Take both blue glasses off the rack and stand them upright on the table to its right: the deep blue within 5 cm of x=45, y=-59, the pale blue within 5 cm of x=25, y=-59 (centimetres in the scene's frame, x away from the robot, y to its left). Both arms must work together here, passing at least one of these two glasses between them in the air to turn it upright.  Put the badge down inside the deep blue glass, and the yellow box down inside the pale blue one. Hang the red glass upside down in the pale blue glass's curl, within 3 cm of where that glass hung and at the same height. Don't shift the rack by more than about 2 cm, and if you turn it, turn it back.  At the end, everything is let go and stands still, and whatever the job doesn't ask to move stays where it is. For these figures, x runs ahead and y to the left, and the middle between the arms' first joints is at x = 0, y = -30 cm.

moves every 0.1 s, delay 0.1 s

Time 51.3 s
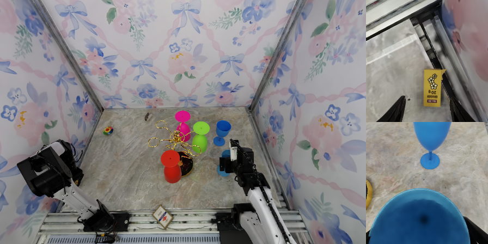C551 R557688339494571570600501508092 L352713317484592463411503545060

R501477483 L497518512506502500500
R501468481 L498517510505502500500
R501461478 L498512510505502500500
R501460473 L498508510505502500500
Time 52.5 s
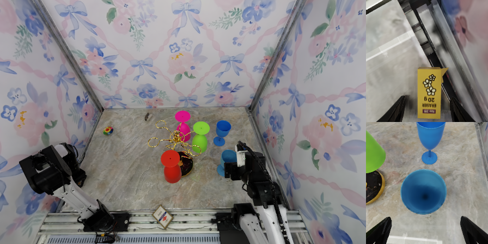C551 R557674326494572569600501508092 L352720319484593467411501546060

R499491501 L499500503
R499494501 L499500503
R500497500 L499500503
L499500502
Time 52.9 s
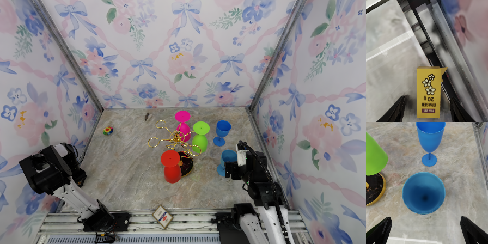C551 R558672326494571570600501508092 L351720319484593467412501547060

hold
hold
hold
hold
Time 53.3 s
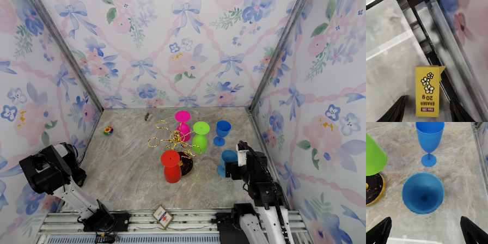C551 R558671326494571571600500508092 L351720320484593468412501547060

L500499500500500501460
L500499500500500501460
L502500498500500500472
L502500497499500500488
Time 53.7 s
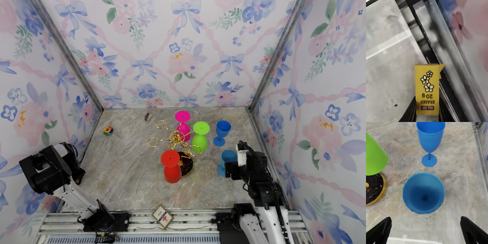C551 R558671326494571570600500508092 L351720320484594469412500547026

L502500498499500500488
L502500497499500500488
R499493500503500501500 L501489497
R499486501506499501500 L501478497
R496481508507498503500 L502465499502503503490
R493480516506496504500 L501453503506505507490
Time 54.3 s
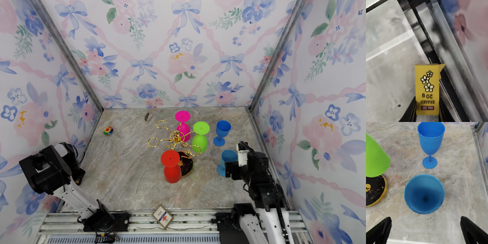C551 R557669326493568573600501509092 L352719319485593467412502547026

R488483532503493506500 L504445508508513513490
R485487545500490508500 L509445510508520515490
R484491550498489509495 L515451510504527517490
R483492548499488510495 L514455509502530518490
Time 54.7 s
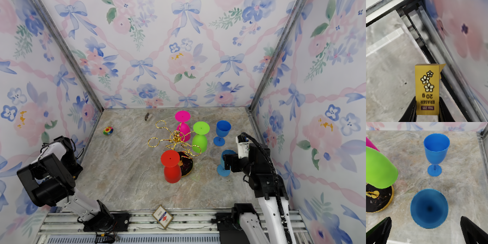C551 R555665334485568572599507513091 L354704323471594480419487557026

R482488538501488510492 L515455512502534521490
R482484530502488511495 L515451515503538523490
R480479516503489511493 L519445520504544526490
R479474506504490511495 L521440523504547529490
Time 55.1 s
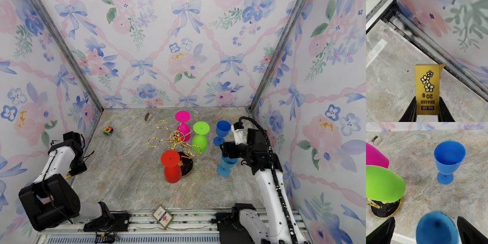C551 R551663346472570566596517522082 L363691326452587498448473581026

R475468491504490510492 L523436525504550530490
R473467479503490511494 L524434526504550530490
R470466468501490511492 L527432526504550530490
R467467460500490511494 L531431526505551530490
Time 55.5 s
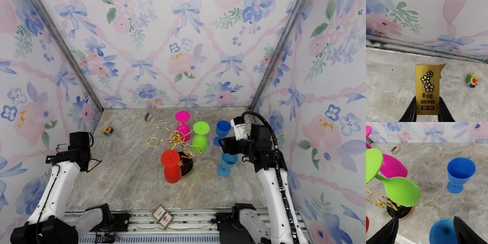C551 R546652344461562568592523532072 L373674332440573533504461592026

R465468459498489511491 L536432524506551531490
R464471460496489511493 L541431524507552532490
R460473469493488512490 L550431523510552532490
R456474477490487512493 L555431521512552532490
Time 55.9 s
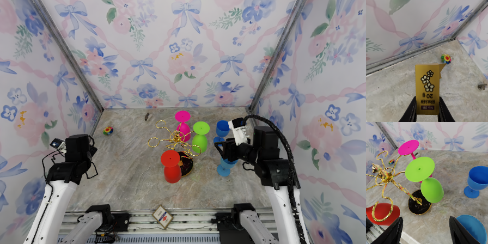C551 R535638332447553566585529545061 L385658337450557565559468574026

R452476489488487511493 L562432517516552532490
R449477497487487509500 L566432513518552531490
R447479501487488508500 L571435507520552530490
R447479502487489506500 L574440503521552530490
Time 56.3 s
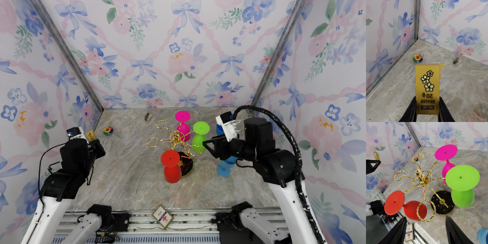C551 R519626327430550551571540558053 L404646340479542588595487529026

R448478499489489505500 L577444498522552529490
R449476497490489505500 L577446493523552529490
R453482495491489503500 L577449488524552528490
R456484492492490502500 L576452486524552528490
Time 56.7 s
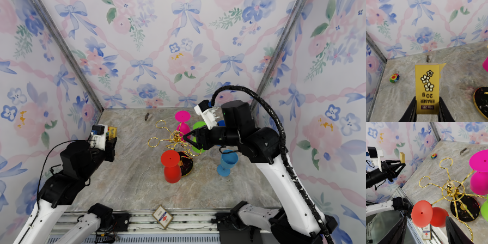C551 R501617327420550534558549564053 L426639340518534592596515476026

R460494492492490500500 L575459483524552527490
R463503494491491498500 L574463480524552526490
R469515499491495497500 L566467477523549522490
R471520502492497497500 L559469476522545519490
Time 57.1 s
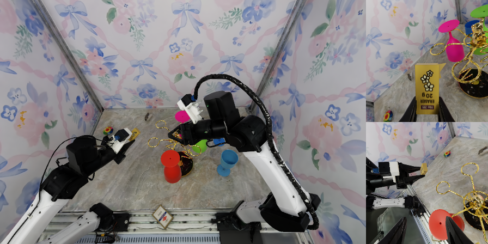C551 R488612325416550523550553568053 L448635336553536577563544436026

R477519502495498498500 L543473478520536513490
R480517505497500499500 L533475481517529508490
R485514506 L519477486514519502490
R488511507 L512475490511512498490
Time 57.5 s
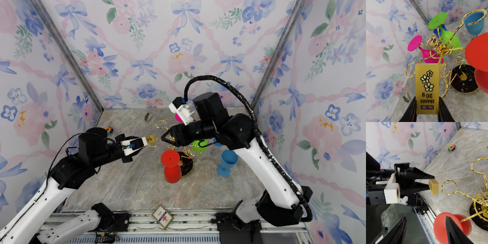C551 R483616324416552518549555568053 L461635332570542559529558424026

R491509507 L507472492510507496490
R492509506 L506472494509505495490
R492510506 L505471495509504494490
R492510506 L504472497509504494490
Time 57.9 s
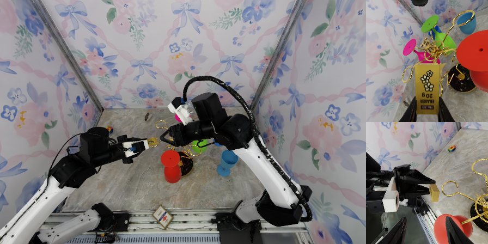C551 R482616325416551518549556567053 L462635331572542555523560424026

R493510505 L504475498508503494490
R495507503 L503480498507502495490
R498503501 L501486499505501496490
L501493500
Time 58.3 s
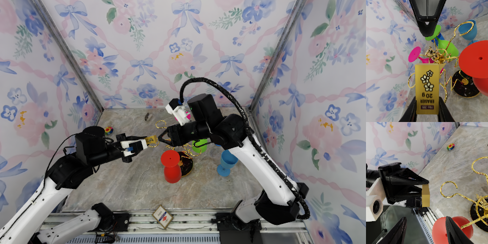C551 R480619326417553518550556566053 L463630330575536555524564427026

L500498501
hold
L499502501
L499503501
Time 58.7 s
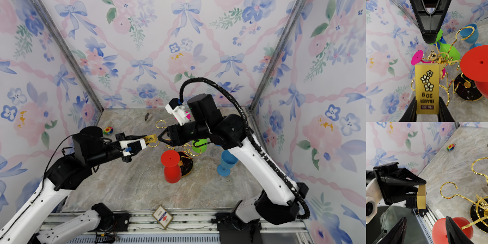C551 R480619326417553518550556566053 L463628330576533556524565428026

L500503501
L500503501
R501499499 L500503501
L499503501
R501499499 L500503501
L500503501
R492501499 L500502501
R482502499500499500500 L500503501
R476506501 L500502500
R474510507 L500502500
R477511511 L499502501
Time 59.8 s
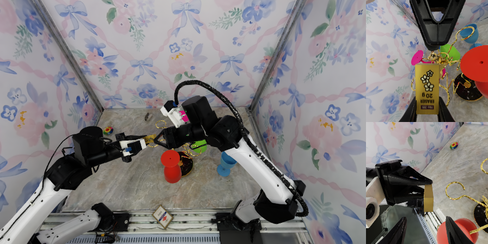C551 R476620324417553516549556567053 L463628330576533556524565428026

R481510511 L499502501
R485508509 L499502500
R489506508
R492504507500501500490
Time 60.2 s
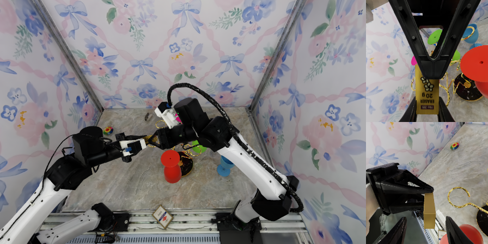C551 R471622326417553517549556567053 L463628330576533556524565428026

R494504506500501500490 L500502501
R495504505500501499460 L500502501
R495504505500501499463
R495504504499501499482
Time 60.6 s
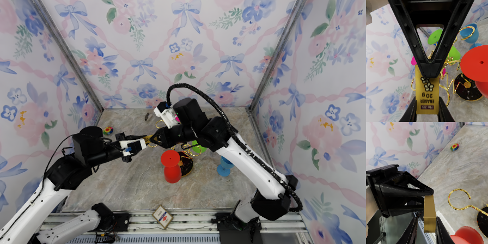C551 R471622327417553518550555567019 L463628330576533556524565428026

R494502502499499500494
R494502502499499500494
R494502502499499500494
R496501502
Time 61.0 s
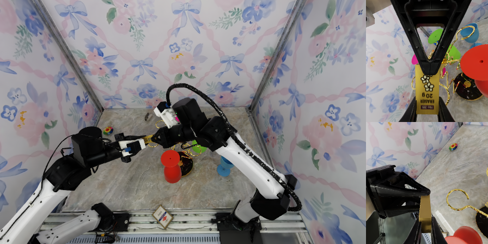C551 R470623327418554518550555567013 L463628330576533556525565428026

R497501501 L502499499
L503499498
L503498498
L503498498
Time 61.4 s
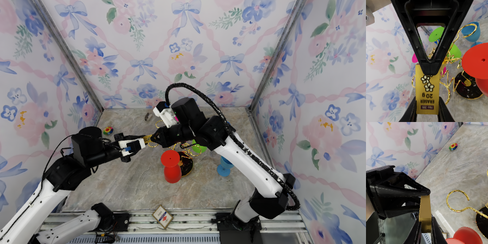C551 R470623327418554518550555567013 L462628330575534557526564428026

L503498498
L503498498
L503498498
L503498498
L503499498
L503498498
L503498498
L503498498
L503498498501502500527
L503498498501502500527
L502499499500501500518
R506494498 L497500503
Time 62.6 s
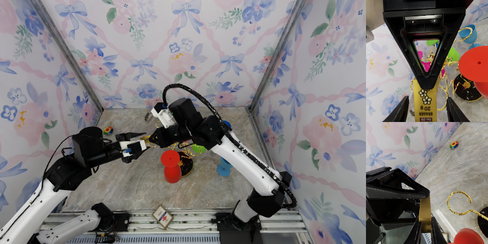C551 R468625328418555516550556566013 L464628329577533555523566428051

R508491497502501502490 L495501503499497500500
R508491497 L495500503499497500500
R517486495 L489497497
R525484495 L483495492
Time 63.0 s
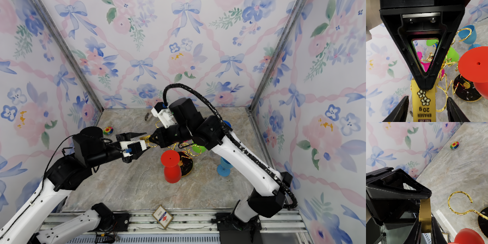C551 R468624327417554516549556567013 L464628329577533554523565428051

R537483494501503500490 L478492485499496499500
R546482495502505499490 L476487478500496497500
R564488497502510493490 L484486476495493493500
R577496500501513488490 L493489481489490491500
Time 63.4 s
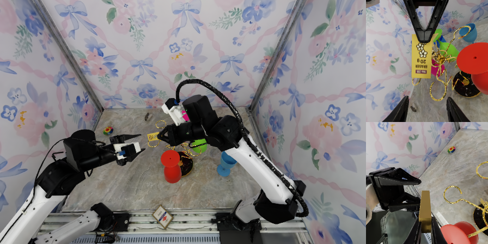C551 R479617326417551522551556565013 L459626326576531557526565429051

R587510503499517482490 L506491484479486487518
R590524504496518478490 L515495488471482484518
R589538501494519475490 L518497490466477481526
R588544500493519474490 L519499493464472479517
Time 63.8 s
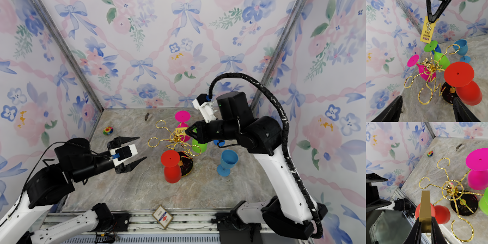C551 R505615329428558538568549554013 L464621316578530555537549421073

R583555498491518472490 L519504492463469479515
R578564498487518471490 L518506490464467478507
R572572502483517468490 L514507491468468480500
R569574508481517467490 L510506493472469481500
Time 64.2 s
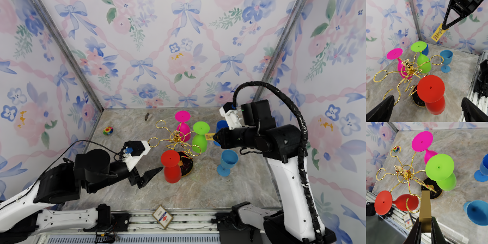C551 R531628330453574548588534533013 L476622308575537555556511418091

R567570512479516468490 L505508501480470486500
R567565514478515469490 L504511507485473490500
R552559510478510475490 L500515516491477497500
R537556504478505481490 L498516522496481501500
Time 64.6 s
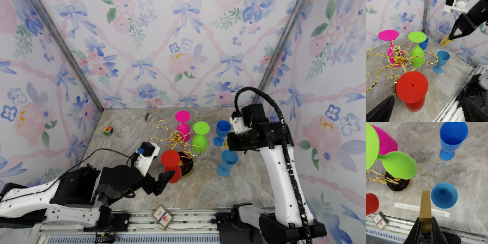C551 R549647335484591538599513511013 L483628305566543562572488432091

R522546498484501488490 L497514522499485504500
R514537497490500492490 L496512520500488505500
R510523496495500494490 L494507515501491504500
R508512497497500495490 L493503510501494503500
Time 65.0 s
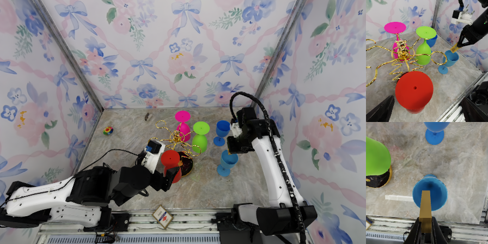C551 R554661336493597524600505508013 L485633309558547567579487440091

R508504496498500496490 L491499508502495502500
R507503495497499496490 L491498507502495502500
R507504493496499496490 L491498507502495502500
R507505493496500496490 L491498507502495502500
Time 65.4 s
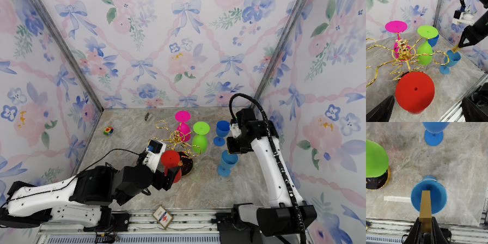C551 R555662337494596526600504508013 L485633310557547568580488441091

R506505493496500497490 L493499506501496501500
R505504493496500498490 L495499504
R503504494497500499490 L497499502
R501503496
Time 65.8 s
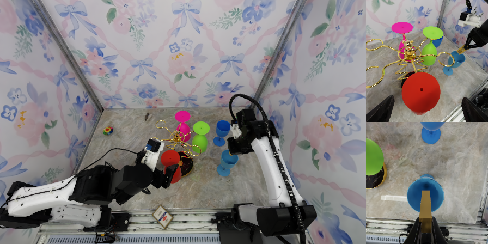C551 R556662336497597524600501508013 L483633312553547570582490444091

R500502498
hold
hold
hold
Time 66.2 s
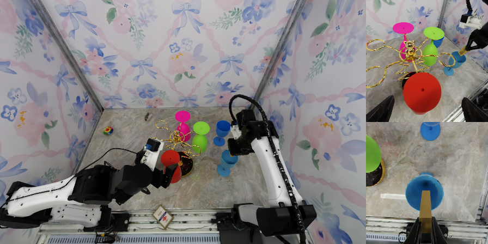C551 R557663335497597523600501508013 L483633312553547571583490445091

R497510500497499500490 L503510506499498504500
R495520500494498500490 L505519512499496507500
R495529501492498500490 L508526516498494510500
R496532506493499500490 L510529517498494511500
R496529509495499500490 L509525515498495509494
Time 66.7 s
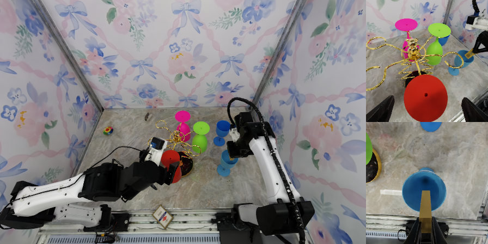C551 R557669333498599515600501508013 L484638316546551572586494449091

R496526510497499500490 L507520514499495507494
R496523510498499500490 L504510508500497504500
R496523509497499500490 L503504504
R496524508497499500490
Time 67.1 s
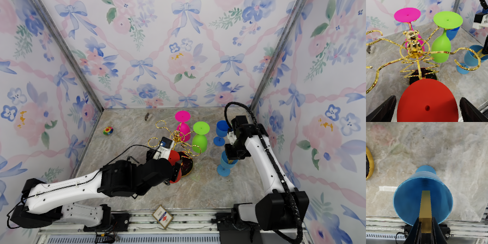C551 R557677334498600510600501508013 L486644320539556573588500453086

R496525508496499500490
R496524507497499500490
R496522508497499500490
R496515506
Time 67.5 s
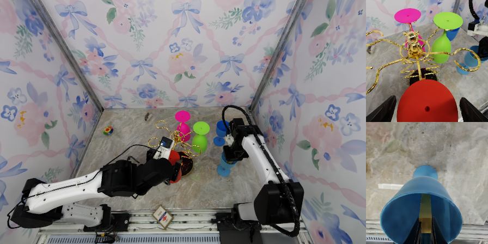C551 R557685335499600505600501508013 L486644320539555574588501453086

R496509506
R496504504
R497503503
R497504502
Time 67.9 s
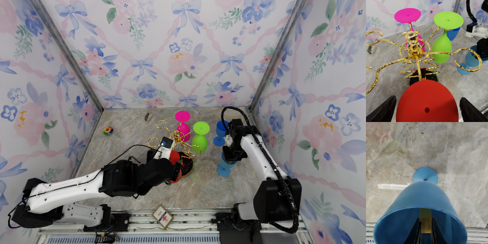C551 R557687336499600505600501508013 L486644320538555574588501453086

R497504502
R497503501
R498502500
hold
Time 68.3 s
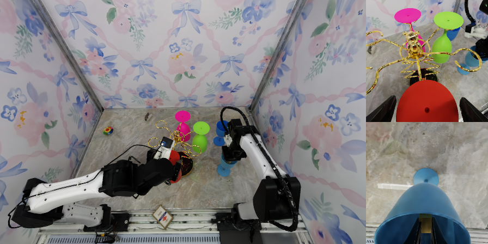C551 R556687336499600504600501509013 L486644320538555574588501453086

hold
hold
R499500500500500500514 L500500500500500500475
R499500500500500500511 L500500500500500500475
R500500500500500500509 L500500500500500500486
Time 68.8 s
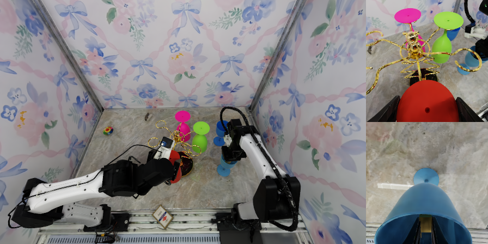C551 R556687336499600504600501509020 L486644320538555574588501453074

L500500500500500500487
L500500500500500500487
hold
R500491500 L500495501
R501482500501501500500 L501490503
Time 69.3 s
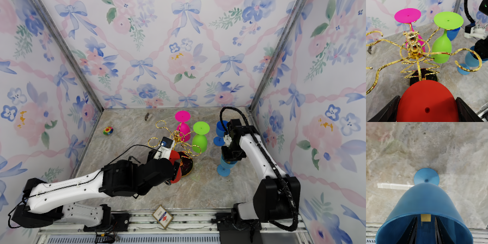C551 R556687336499600504600501509024 L487644320538555574588501453074

R500473502503500500500 L501489508
R500466502505500500500 L501491512
R500462500507500501500 L500496514
R500459496508500501500 L502498513499503501490
